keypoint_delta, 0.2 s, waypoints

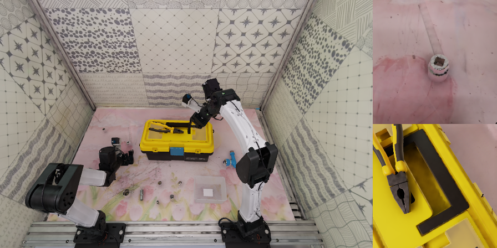R 39 618 545, -48 83 27, 52 3 86, 54. L -336 829 505, 1 53 85, 100 -3 1, 92. Camera 873, 0 76 65, 100 0 0

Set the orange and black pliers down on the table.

R464500504500500478481495497 L500500500
